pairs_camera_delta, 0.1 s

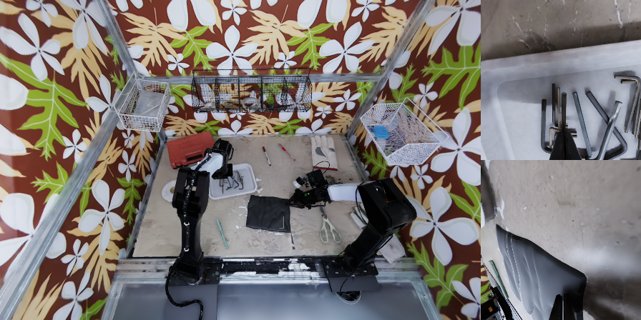R 230 208 938, -66 39 64, 74 48 48, 0. L -86 86 1007, 1 42 91, 100 -7 2, 3. Camera 892, -2 -61 -79

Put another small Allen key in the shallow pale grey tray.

R: position x=+7 y=+12 z=+10 rotation rx=-1.1 ry=+2.7 rz=-1.4 | L: position x=+0 y=+15 z=+17 rotation rx=-2.5 ry=-0.3 rz=+0.3 grip=+13
